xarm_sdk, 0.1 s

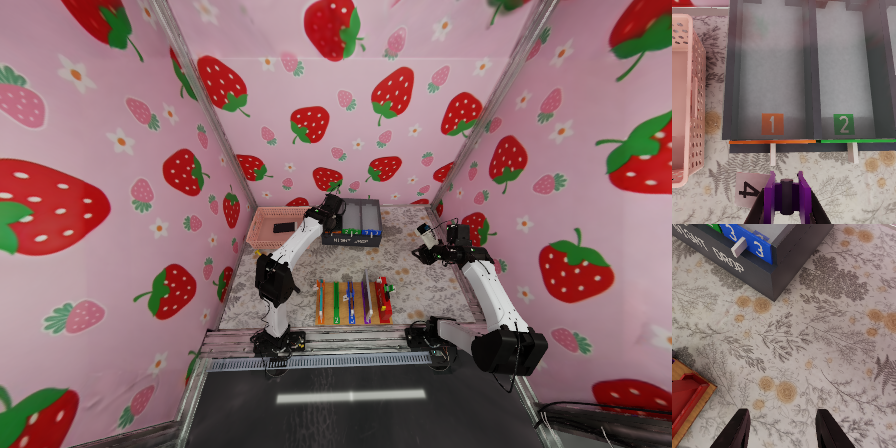R 290 -275 204, 56 32 -76, 50 -87 0, 45. L 434 87 212, 56 -13 -82, -9 -99 10, 22. Camera -119 87 893, 63 -2 -77, -3 -100 0
right.set_servo_cartesian([290.1, -275.1, 204.3, -179.8, -40.2, 29.8])
right.set_gripper_position(410)
left.set_servo_cartesian([433.6, 87.4, 211.9, 173.2, -34.3, -1.4])
left.set_gripper_position(204)

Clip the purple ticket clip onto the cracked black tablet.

right.set_servo_cartesian([290.0, -275.0, 204.2, -179.7, -40.3, 29.8])
right.set_gripper_position(417)
left.set_servo_cartesian([396.9, 72.7, 214.5, 173.3, -32.5, 1.1])
left.set_gripper_position(138)
